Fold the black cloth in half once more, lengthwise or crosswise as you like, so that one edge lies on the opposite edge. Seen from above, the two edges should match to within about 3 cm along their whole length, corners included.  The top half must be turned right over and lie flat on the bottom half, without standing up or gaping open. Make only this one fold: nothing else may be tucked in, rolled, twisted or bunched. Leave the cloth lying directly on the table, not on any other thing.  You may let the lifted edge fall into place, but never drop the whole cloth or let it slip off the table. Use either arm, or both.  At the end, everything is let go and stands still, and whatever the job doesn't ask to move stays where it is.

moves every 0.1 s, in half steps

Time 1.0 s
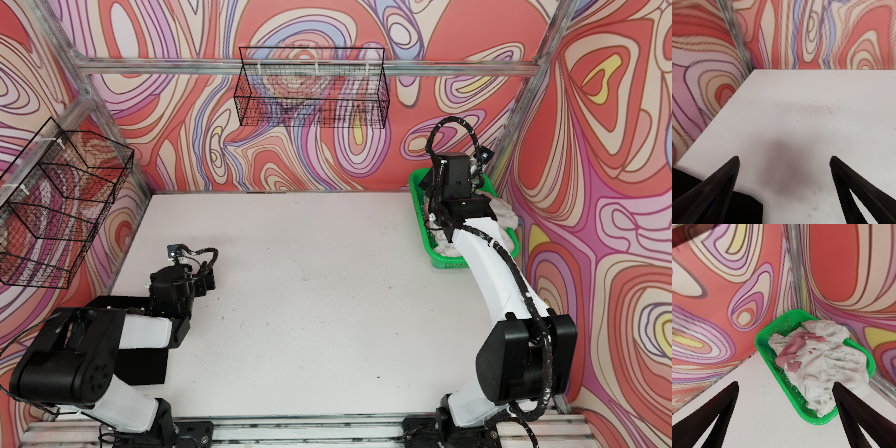C550 R574646401541548578579525444092 L405701378471540587596513526092

L496498470490504497489
L491494442481508495489
L491488423477510492494
L487490416472510490488
L491514407461514490489
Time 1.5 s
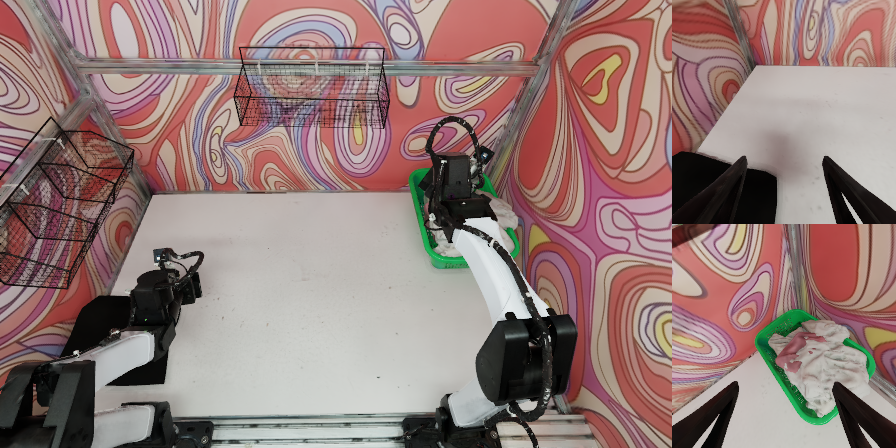C550 R574646401540548578579525444092 L403695368475546585597510523074

L497532410457516491494
L500540405453518490489
L503540402451520489489
L504530420459518489494
L506518429463518490488
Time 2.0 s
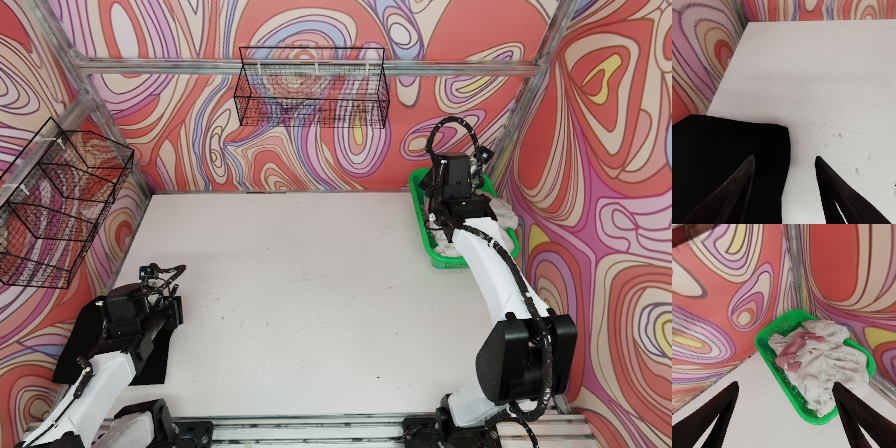C550 R574646401540548578579525444092 L400700352482565574598509516061

L507510442468518489488
L504504445472518490494
L506496460481516493500
L509496467483516493489
L509494473487514494489
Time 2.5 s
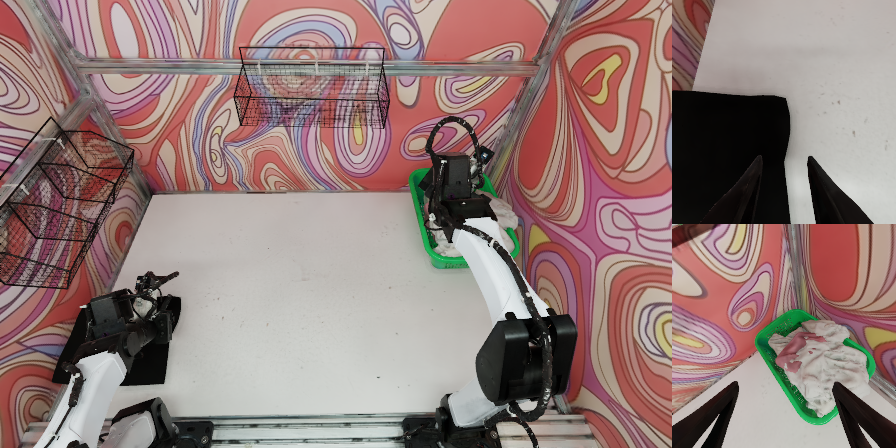C550 R574646401540548578579525444092 L400703341492579561600505507042

L504492478489512495494
L503490482491510496500
L502490484491510496500
L502490486493508496500
L502492486493508496500
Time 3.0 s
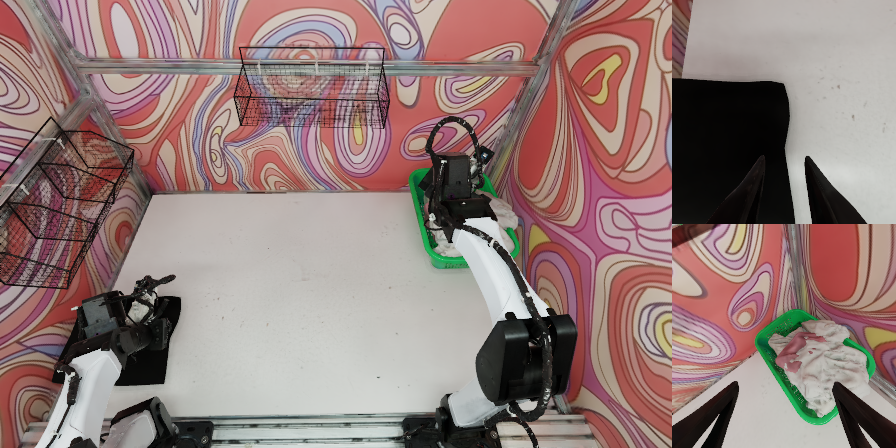C550 R574646401540548578579525444092 L399705337496583555600503504039

L503490490493508496500
L501488496497506497500
L501484502
L501484502
L501484504
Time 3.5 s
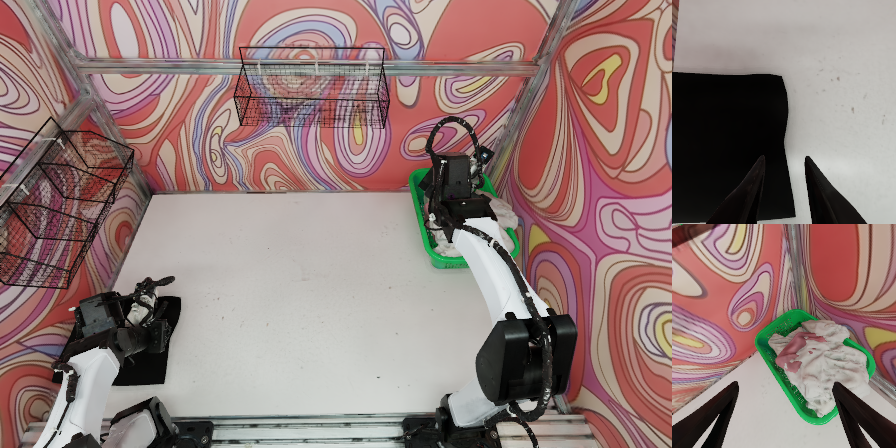C550 R574646401540548578579525444092 L400705335498585552600501502039

L501484504
L500484506
L501490504
L499496502
L500498500
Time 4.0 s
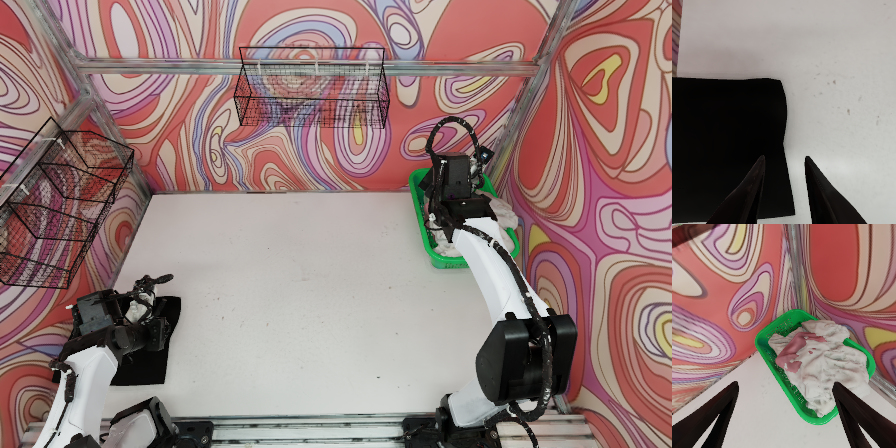C550 R574646401540548578579525444092 L400703336499585553600501501039

hold
L502504501
L504510501
L504516499
L506522500
L507528498
L509534496498500501500
L507530496
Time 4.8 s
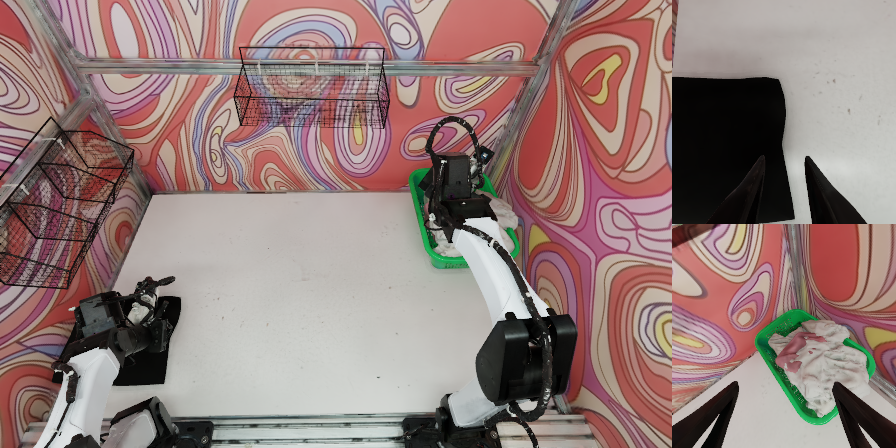C550 R574646401540548578579525444092 L401705336499584554600501500039

L503530497
L501532496
L501536496
L499538496
L499540496
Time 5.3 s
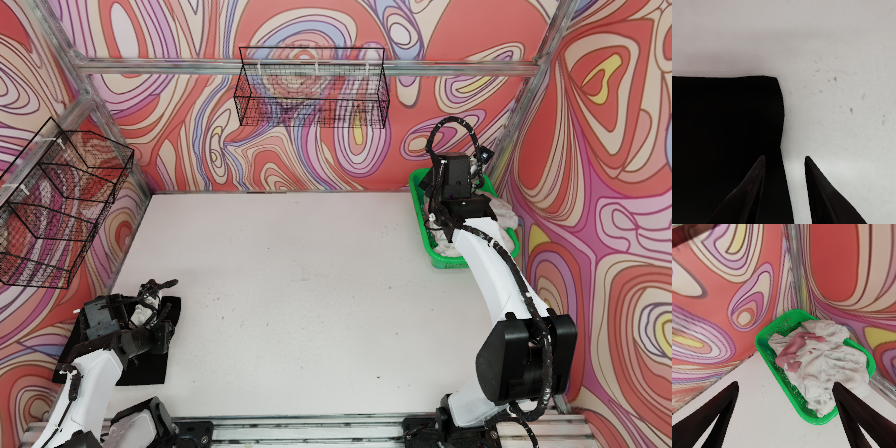C550 R574646401540548578579525444092 L401707336500584554600501499039

L499534496
L499532496
L499532496
L500538494
L500540492
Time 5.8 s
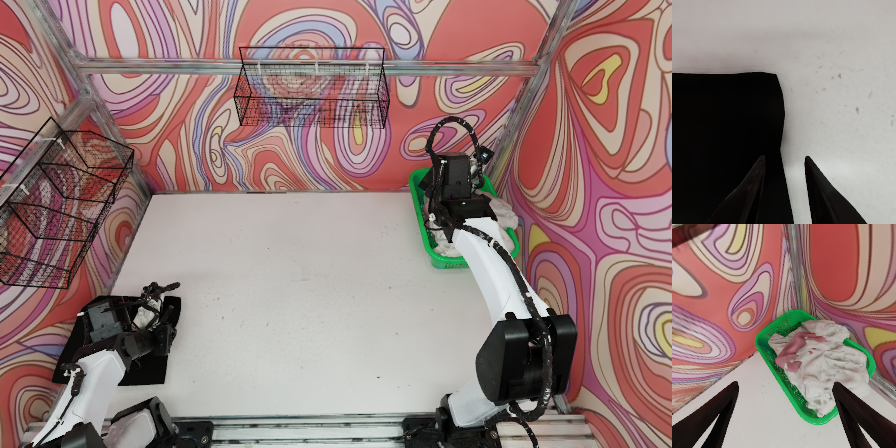C550 R574646401540548578579525444092 L401711336500584554600501499039

L500538494
L499532496
L499532496
L500532494
L500536492
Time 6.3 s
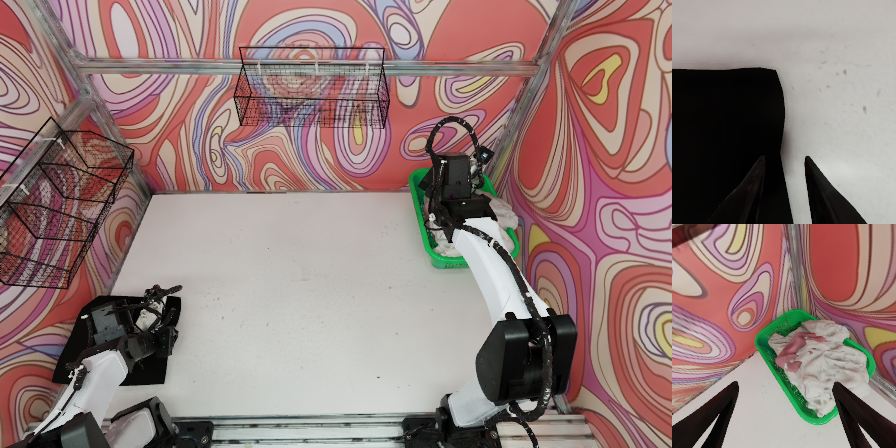C550 R574646401540548578579525444092 L401714337500584554600501499039

L500538492
L500538492
L501536490
L500500500500500500500
L500500500500500500500
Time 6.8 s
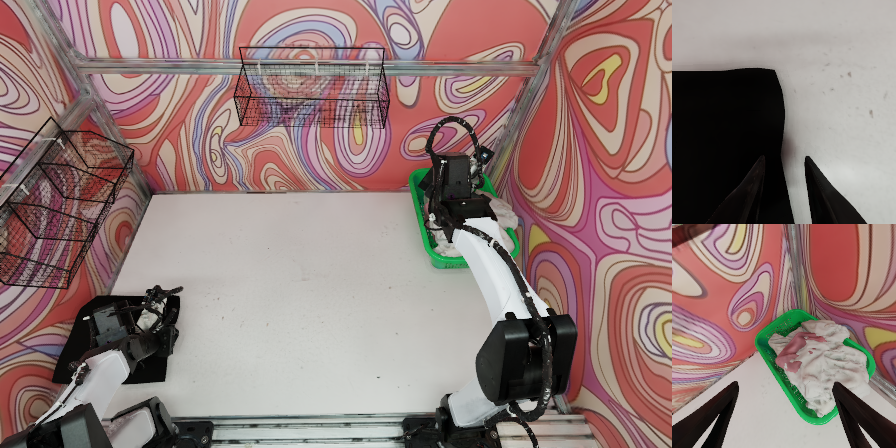C550 R574646401540548578579525444092 L400715338499583556600502499039

hold
L502504499
L504504499498500499460
L504504499498500499460
L503506497498500499483
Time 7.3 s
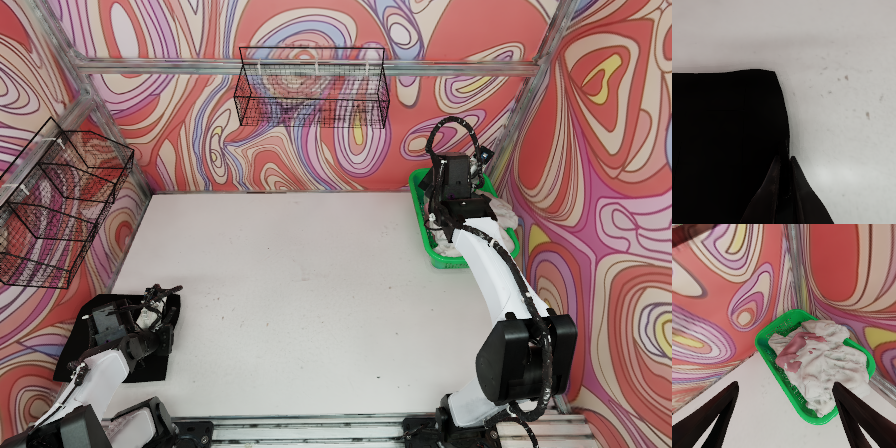C550 R574646401540548578579525444092 L400714339499582557600502499009

L500510494496498499491
L500510494496498499491
L502508494498500499491
L539484494
L575462491497500497491
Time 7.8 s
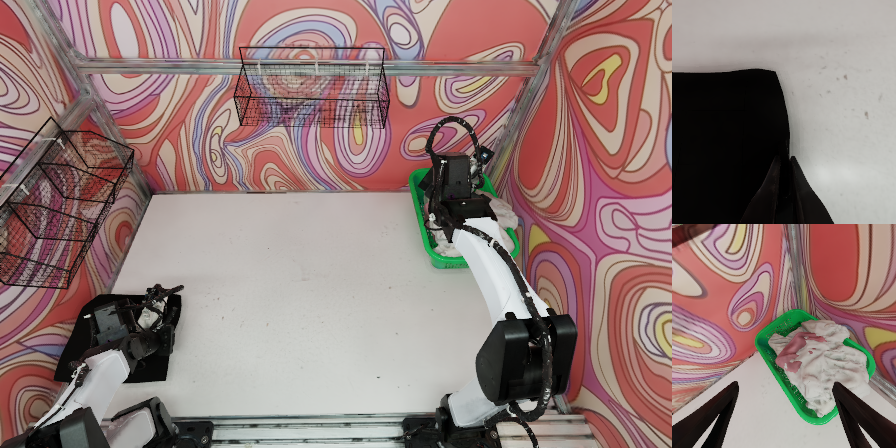C550 R574646401540548578579525444092 L403713338500582557600502497009

L604442488498498493491
L603434488496490491491
L584440489496482493491
L567448491496480493491
L552454493497476495491
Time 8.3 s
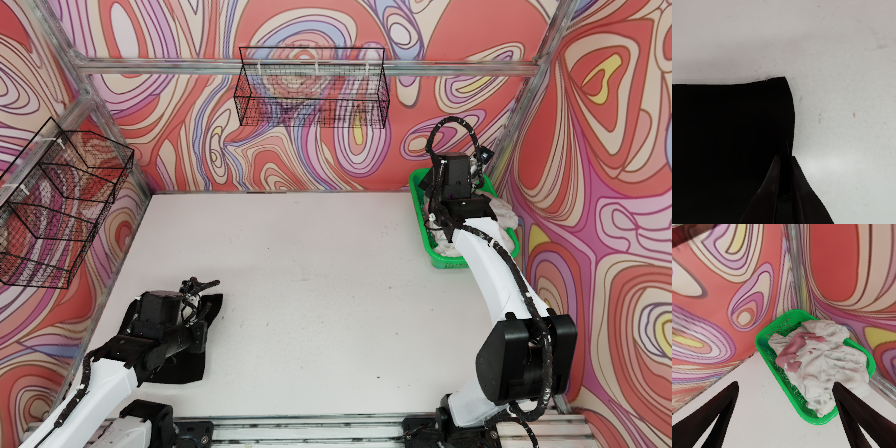C550 R574646401540548578579525444092 L425703337508583555599498489009

L550452497499478496491
L558450501501480496491
L559450505503482497491
L561452506505482495491
L560454508505480495491
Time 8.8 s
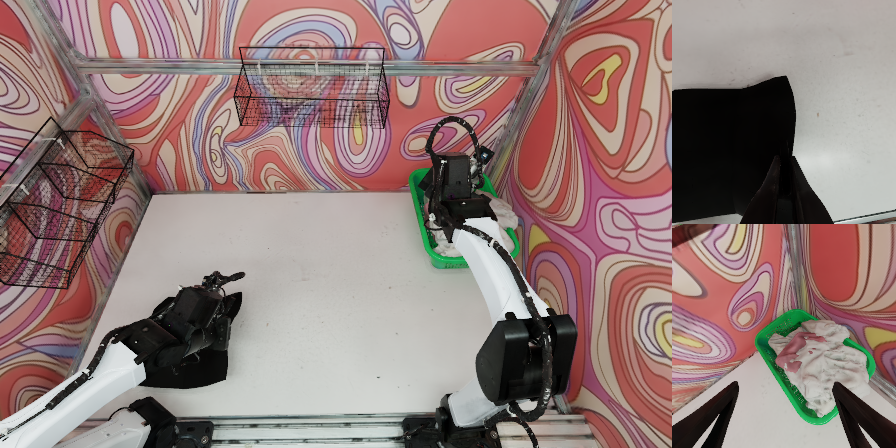C550 R574646401540548578579525444092 L441696335508585552600496491009

L558454507507482496491
L536462512507482496491
L528466512507484496491
L524470510507486498491
L531470508506490500491
